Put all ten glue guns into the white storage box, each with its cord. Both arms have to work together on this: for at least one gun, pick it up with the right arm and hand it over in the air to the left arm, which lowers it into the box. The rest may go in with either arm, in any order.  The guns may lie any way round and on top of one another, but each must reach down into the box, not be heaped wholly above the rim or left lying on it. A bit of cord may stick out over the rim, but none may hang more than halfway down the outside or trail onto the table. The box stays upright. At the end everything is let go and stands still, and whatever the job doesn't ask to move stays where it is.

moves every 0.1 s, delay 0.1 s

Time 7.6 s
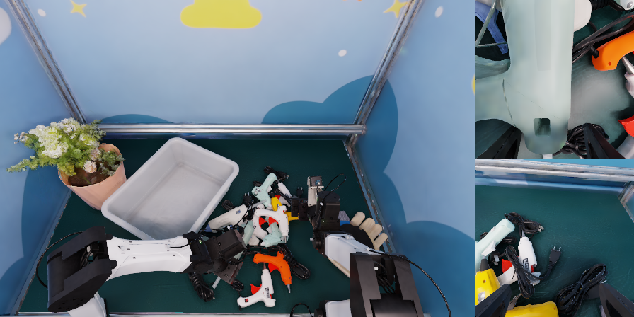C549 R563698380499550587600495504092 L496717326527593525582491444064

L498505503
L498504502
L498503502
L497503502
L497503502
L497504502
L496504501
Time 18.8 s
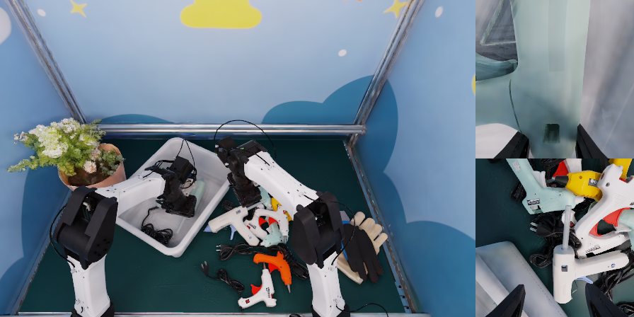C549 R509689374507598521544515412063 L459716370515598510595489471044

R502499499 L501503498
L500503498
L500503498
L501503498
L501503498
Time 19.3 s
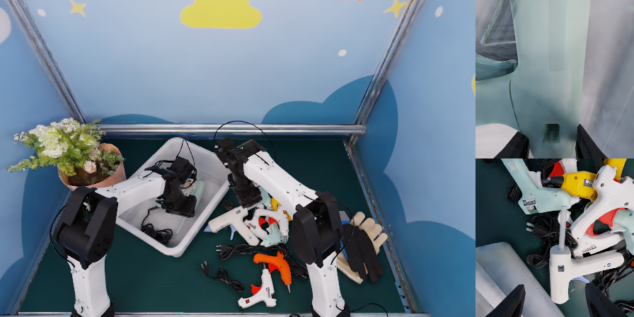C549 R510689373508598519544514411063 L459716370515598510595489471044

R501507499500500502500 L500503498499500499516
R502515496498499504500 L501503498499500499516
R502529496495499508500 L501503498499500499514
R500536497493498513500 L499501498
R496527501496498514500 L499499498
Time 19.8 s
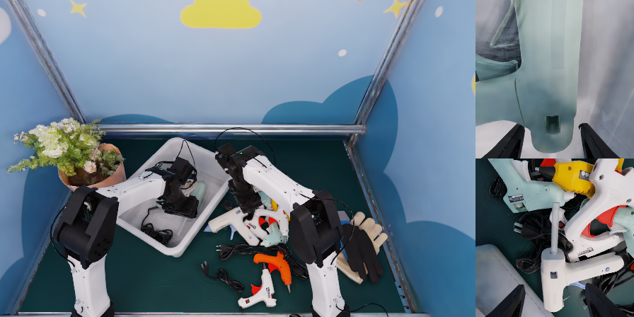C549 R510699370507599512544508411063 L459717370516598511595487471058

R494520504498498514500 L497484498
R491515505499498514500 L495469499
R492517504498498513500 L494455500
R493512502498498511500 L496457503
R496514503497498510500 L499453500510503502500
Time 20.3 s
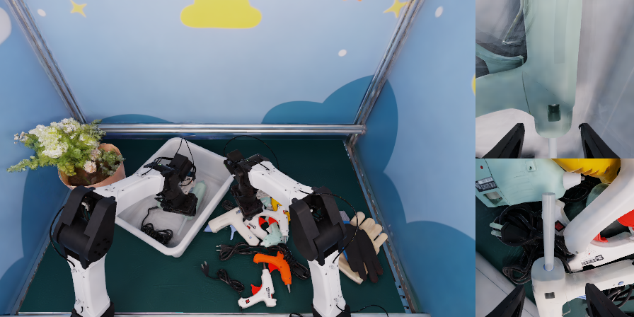C549 R509707371495600508543509410063 L458711371516598509595487472058

R496519503496498510500 L500449496517506503500
R496522502496498509500 L502443496523507505500
R496523502495498507500 L503441496526508506500
R496516502497498506500 L504443500528508506500
R496510503498498505500 L502446502528508507500
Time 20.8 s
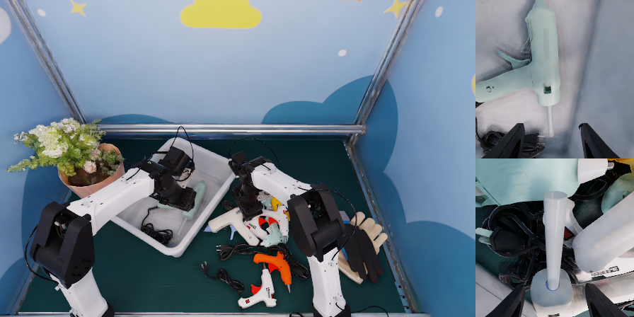C549 R508713372488599504543509410063 L460694369515595528593496463058

R498505503499498504500 L501446503529507507500
R499503502499499504500 L502444504530507507500
R500503502499499503500 L502442504531507506500
R499501502500499503500 L502441505531507506500
R500501502 L504440504531507506500
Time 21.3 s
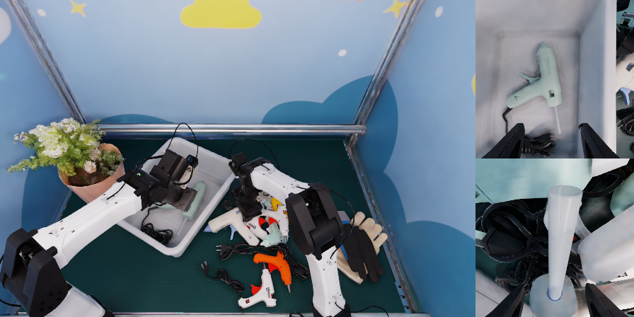C549 R508714372487599503544509411063 L462678368514583554587515454058

R500501502 L505439503532507506500
R500502501 L509440499532506505500
L510441497532506505500
R500502499499500501460 L515442493532505504500
R501502498499500500460 L518444491533505504500
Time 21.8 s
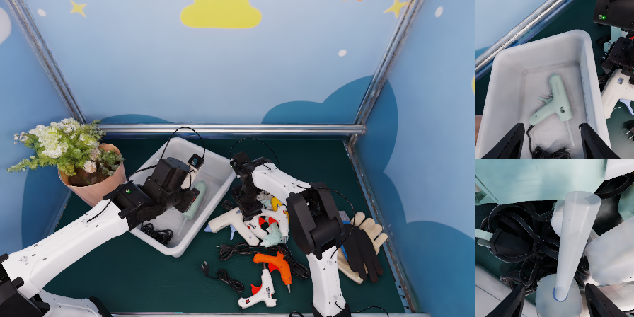C549 R507714373484599503545510411055 L466664366517565574580535451058

R501502499500500500460 L522450487533504503500
R501501500500500500460 L524454484533504502500
R501501500500500499460 L526460482533503501505
L526462481533503499505
R502485500 L515464489526500497500
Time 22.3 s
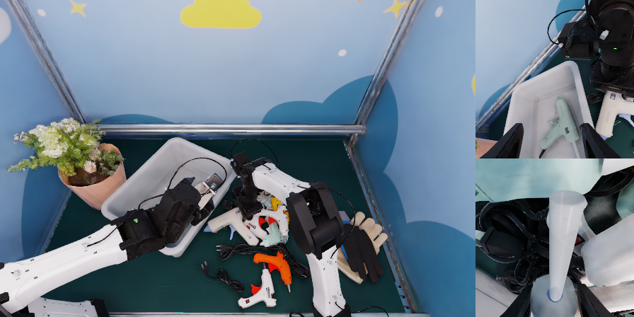C549 R507714373483599502545509411047 L480657357526538589567559455063

R502470500 L503463497519497494500
R503456500 L496462502513495492500
R502457500 L494468502509495492500
R504452498502500500490 L494475501507497494500
R506447495 L494477500506497494500
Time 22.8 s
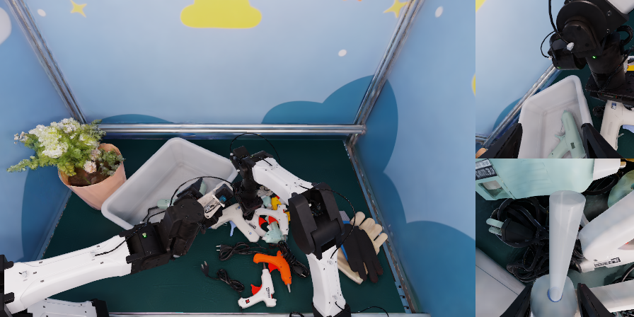C549 R507708374485599502545508411047 L483653356526527593567564462063

R508437494504500501490 L495480499504498494500
R506443495504500501490 L497487499503499496500
R504440497510497500490 L499494500
R502438499515494499490 L501498500
R500440501517494499490
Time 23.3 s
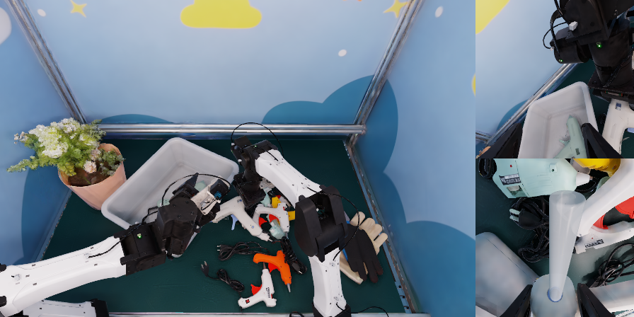C549 R509695374487599505546510412047 L481647356525521595571562467063

R497434504520492499490
R493430507523491499490
R491431508523492502490
R489426510525491503490
R488424512527491503490
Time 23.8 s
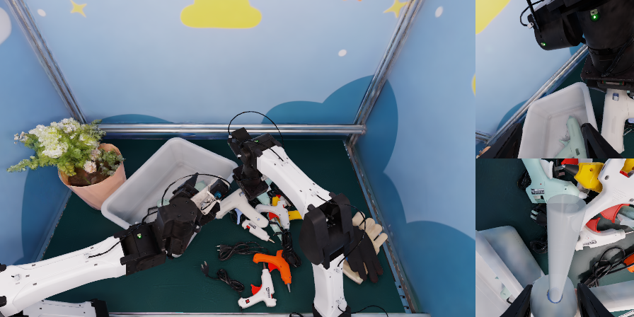C549 R510683374492598517555519418046 L481647356525521595571562467063

R489429512525492503490
R491431509525492502490
R494431508525492500490
R496434507524492500490
R496430507525492500490
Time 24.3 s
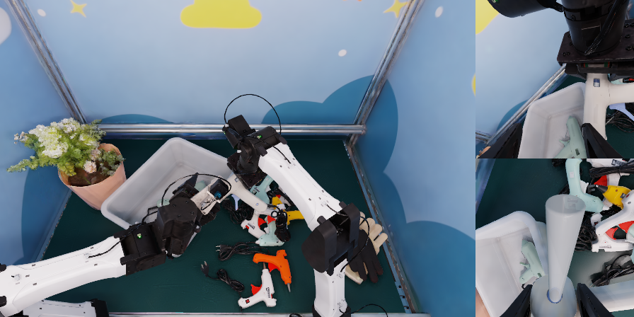C549 R505665378489591539564536433046 L481647356525521595571562467063

R497429506525492501490
R497430506525493501490
R498441504521495502490
R499444503520496502490
R499446504519496503490
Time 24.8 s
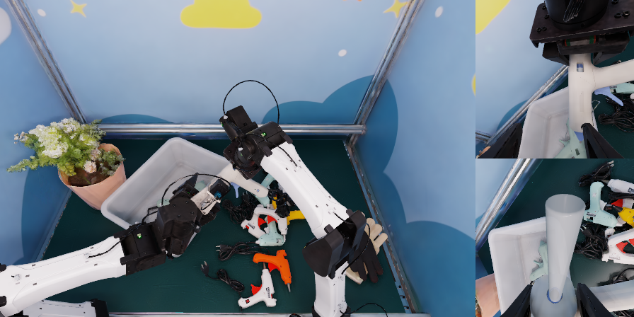C549 R504654380488585551571543444046 L481647356525521595571562467063

R498445504519497503490
R497445504519497504490
R498448503518498504490
R498452502517498504490
R499453502516498504490
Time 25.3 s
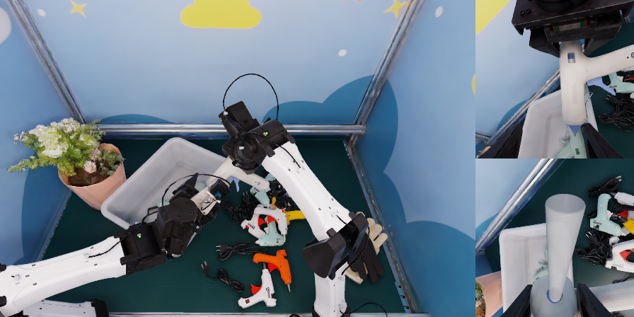C549 R503648381487581557574546451046 L481647356525521595571562467063

R499451502517498505490
R498449502517498506490
R499452502516499506490
R499454501515500506490
R499456500514500506490
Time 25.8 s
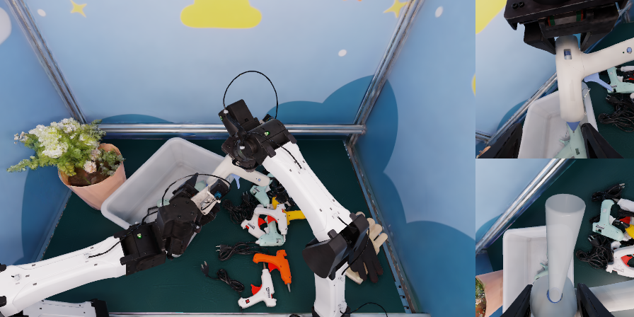C549 R503646382486579559576547455046 L481647356525521595571562467063

R499458500513500506490
R500460500513500506490
R500461500513500506490
R500467499511501505490
R500474500508501504490
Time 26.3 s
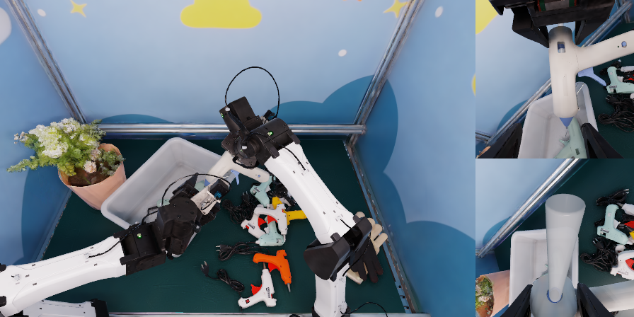C549 R503639382484574565575552459046 L481647356525521595571562467063

R500485501505501503490
R500497502
R499505502
R499507501
R500507500
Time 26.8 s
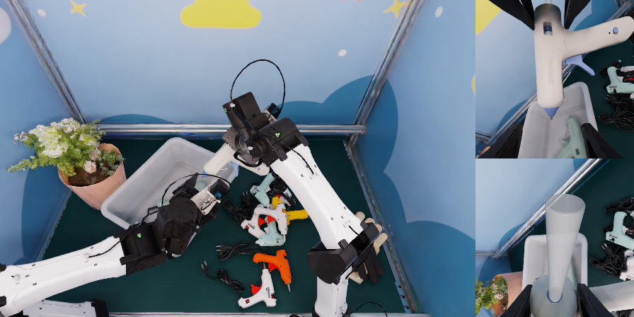C549 R503633382482569570573557462046 L481647356525521595571562467063

R500507500
R500505500
hold
hold
hold
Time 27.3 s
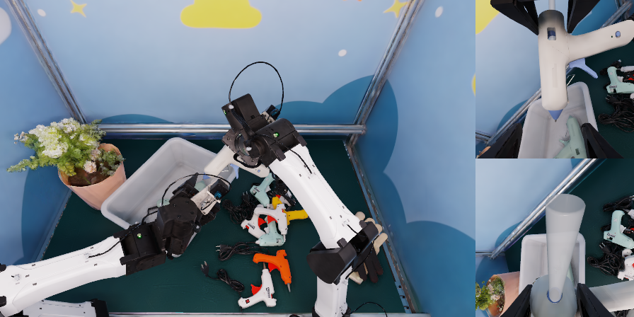C549 R503635382483571569573556461046 L481647356525521595571562467063

L503503513499500499500
L506506525499500498500
L506505522
L506503522500501496500
L508498519500503495500
L508496522501502494500
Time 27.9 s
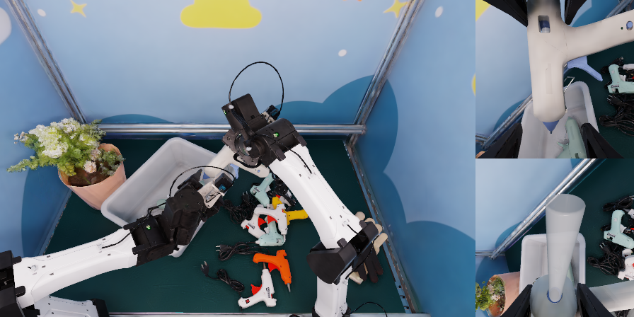C549 R503635382483571569573556461046 L483651364525524594571562466063

L507497520501502495500
L507498515501502495500
L506497512501502496500
L505496511501501496500
L504494508502501496500
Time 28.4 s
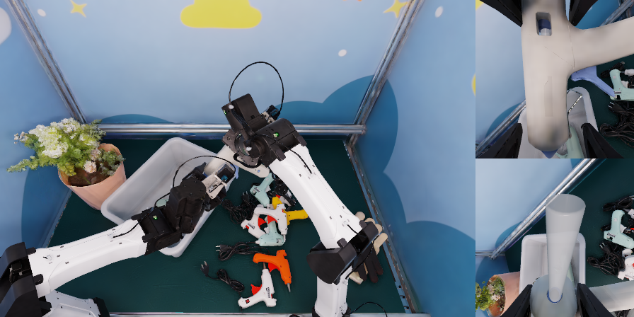C549 R503635382483571569573556461046 L485652370527524593572559464063

L503495509502500496500
L503496509501500496500
L502497510501500497500
L502496509501500497500
L501496507501500497500
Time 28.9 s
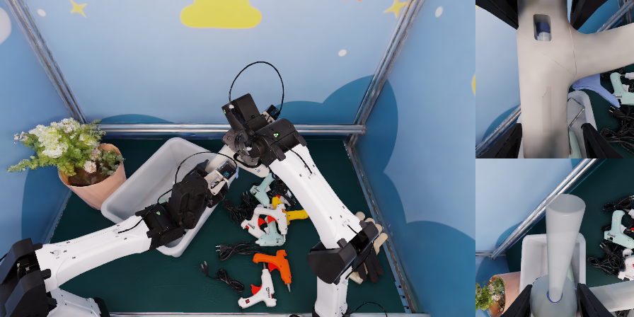C549 R503635382483570569573556461046 L486653373527524593572559463063

L501496505502500497500
L500496503502500497500
L500496503502500497500
L500498503
L499498503
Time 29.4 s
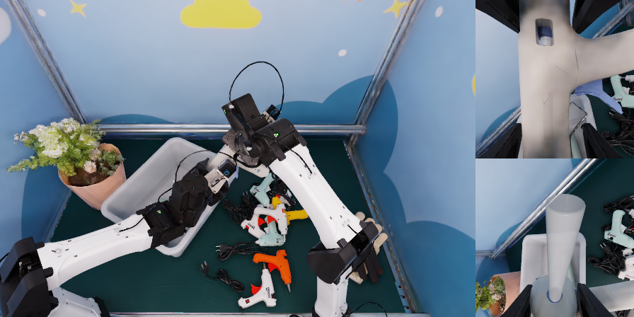C549 R503635382483570569573556461046 L487652373528523593573558464063

L499500502
hold
L500503500
L500504500499500501460
L499505500499500501460
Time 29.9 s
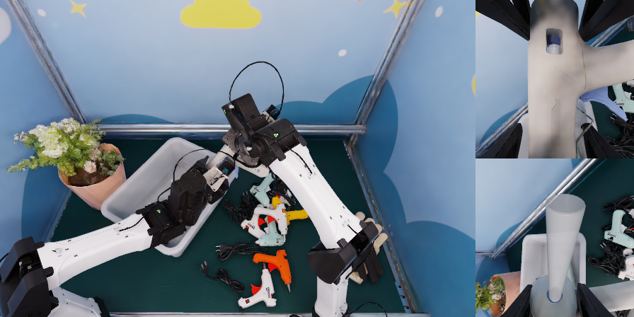C549 R503635382482570569573556461046 L487650374528521594575557465044

L499505499499500501460
L499505499499500501460
L499504500499500501460
L499504500499500501460
L499504499
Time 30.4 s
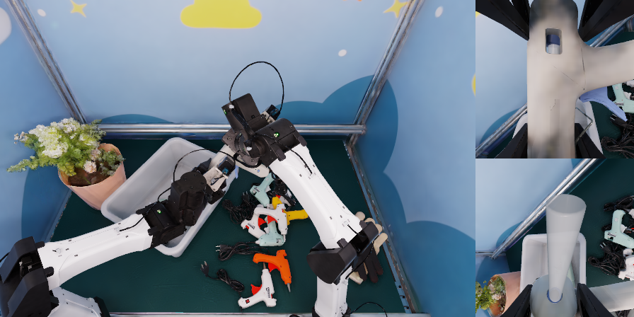C549 R503635382482570569573556461046 L487651374529521594575556465042

L499504499
L499504499
L499504500
L499504500
L499503500
L499504500
L499504500
L499503500
L499503500
L499503499
L499503500
L499503500
L499503500
L499503500
L499503499
L499503500
L499503500
L499503500
L499503500
L499503500
L499502500
L499502500
L499502500
L499502500
R499500501500500500517 L499502500
R499500501500500500517 L499502500
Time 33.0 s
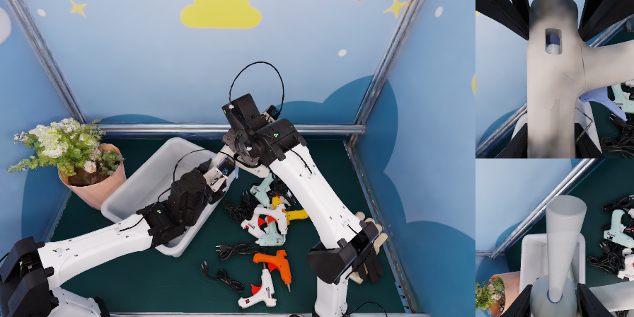C549 R503635382483571568573556461047 L487651374529521593575556464042

R499499501500500500515
R500506500 L506482501504501494490
R502512498496500497500 L512459502510501486490
R502513498496500497500 L511457502511501487490
R502512498496500497500 L510457503511501487490
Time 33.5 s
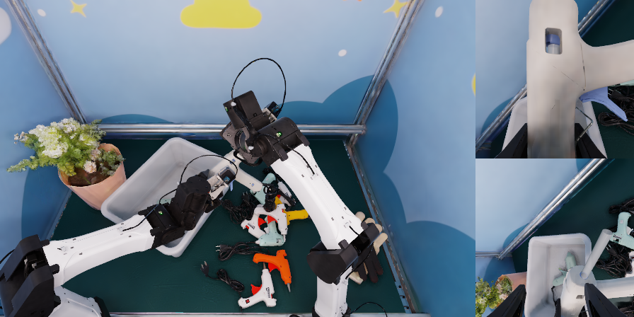C549 R502632383481568571571559463062 L484662373524534591567562459042

R501512498496499497500 L508460504510500487490
R504499487498499498500 L507464503509500487490
R506487477 L506471502508500489490
R508476470501500500500 L504478501506500491490
R514472461502498501500 L502483500505500493490
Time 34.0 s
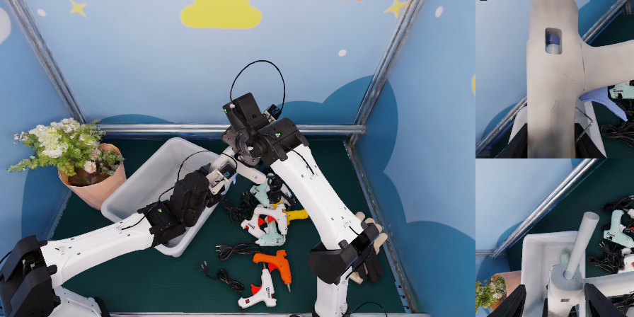C549 R503632379482571568574556462062 L486655374527527592571559462042

R521474457503497500500 L500488500503499495490
R526481457502497498500 L499492500502499496490
R526489460501496497500 L487488498497497497490
R523498463500495495500 L474484497493495497490
R523503464500494494500 L464479495490494498490
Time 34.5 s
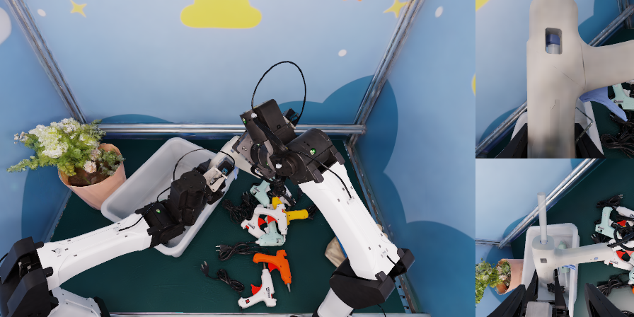C549 R512624362478569569575557467062 L485649373528523593575555464042

R514502475500495495500 L470487496491495499490
R515501474501494496494 L466497496489495501490
R516502472500493495494 L465509495485496503490
R520505466499492494500 L459513495482495505490
R514500474500494496500 L469513495485497504490
